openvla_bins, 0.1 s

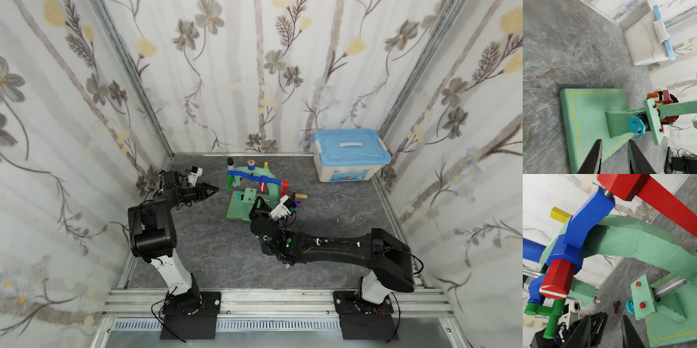R -1 100 771, -16 -65 75, 50 60 63, 27. L -203 71 929, 83 -13 55, 50 -28 -82, 23. Camera 897, 0 -63 -78

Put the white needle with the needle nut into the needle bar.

136 128 130 124 133 121 72 124 129 132 134 121 131 61
